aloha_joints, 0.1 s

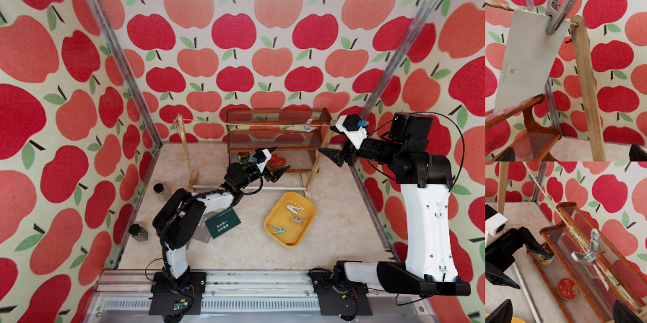R joints -2 76 110 -61 -45 -43, 305 -191 468, 64 70 -32, 76 -53 36, 79. L joints -39 106 61 64 27 2, 363 -76 316, 38 -87 31, -88 -45 -17, 85. Camera -122 69 882, 64 0 -77, 0 -100 1
[-0.673, 1.848, 1.073, 1.124, 0.469, 0.029, 0.89, -0.030, 1.335, 1.917, -1.067, -0.792, -0.744, 0.83]

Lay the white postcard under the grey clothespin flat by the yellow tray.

[-0.602, 2.023, 1.279, 1.184, 0.641, 0.085, 0.90, -0.030, 1.335, 1.917, -1.067, -0.792, -0.744, 0.84]
